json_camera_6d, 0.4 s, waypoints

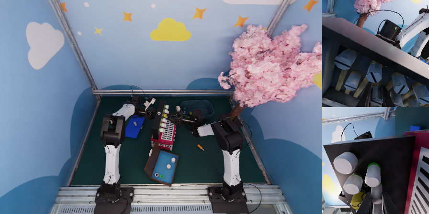R 48 63 917, -98 -18 11, -5 72 69, 18. L -10 51 919, 99 16 -1, -7 36 -93, 16. Camera 903, 1 -65 -76
{"right": {"position": [0.048, 0.063, 0.917], "rotation": [0.206, -0.672, 0.711, -0.050, 0.719, 0.694], "gripper": 0.018}, "left": {"position": [-0.010, 0.051, 0.919], "rotation": [0.140, -0.918, -0.370, -0.070, 0.364, -0.929], "gripper": 0.016}}

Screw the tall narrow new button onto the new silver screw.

{"right": {"position": [0.048, 0.064, 0.917], "rotation": [0.206, -0.686, 0.698, -0.045, 0.706, 0.707], "gripper": 0.000}, "left": {"position": [-0.010, 0.052, 0.921], "rotation": [0.140, -0.826, -0.546, -0.089, 0.538, -0.838], "gripper": 0.009}}
